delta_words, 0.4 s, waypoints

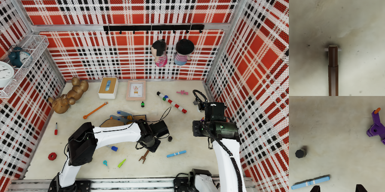R 256 663 351, 0 87 50, 100 0 1, 37. L 31 820 329, 12 98 16, 83 -1 -56, 33. Camera 879, 0 77 64, 100 1 0

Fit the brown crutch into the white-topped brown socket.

R right 0 close 1 L down 44 away 7 ccw 1 tipleft 1 close 1
